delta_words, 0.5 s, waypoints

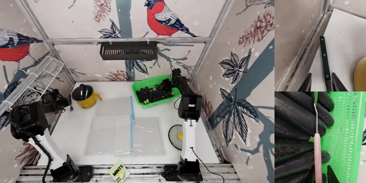R 191 716 652, -54 72 44, -29 -65 70, 18. L -589 747 528, -19 66 73, 93 -12 35, 35. Camera 795, -1 77 64, 100 1 0

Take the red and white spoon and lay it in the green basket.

R right 1 down 12 near 2 tipnear 2 open 17 L right 19 down 22 near 8 tipnear 3 cw 1 tipright 2 close 1
